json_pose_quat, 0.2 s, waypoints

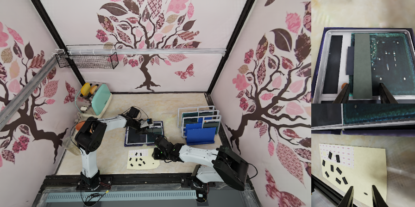R 141 -53 42, 16 51 -84, 8 -86 -50, 27. L 326 -1 38, 2 -66 -75, -100 -3 0, 44. Camera -127 -62 892, 64 0 -77, -2 -100 -1
{"right": {"position": [0.141, -0.053, 0.042], "rotation": [0.264, -0.960, -0.018, -0.089], "gripper": 0.027}, "left": {"position": [0.326, -0.001, 0.038], "rotation": [0.249, 0.670, -0.652, 0.254], "gripper": 0.044}}

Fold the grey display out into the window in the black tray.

{"right": {"rotation": [0.264, -0.960, -0.018, -0.088], "gripper": 0.028}, "left": {"position": [0.329, -0.002, 0.036], "rotation": [0.243, 0.675, -0.648, 0.256]}}
